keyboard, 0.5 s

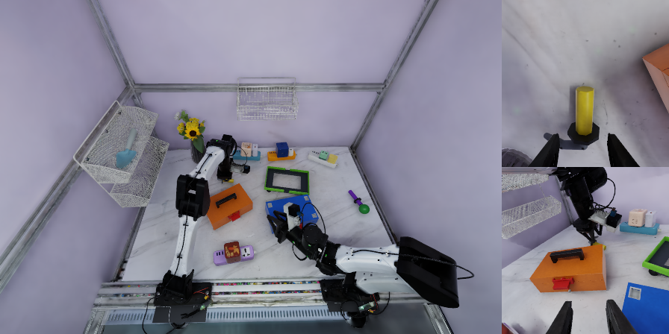R 85 712 356, -66 12 74, 75 23 62, 33. L -116 809 620, 2 99 17, -6 17 -98, 43. Camera 874, 0 77 64, 100 0 0

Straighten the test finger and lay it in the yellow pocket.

L> d2 f23 w3
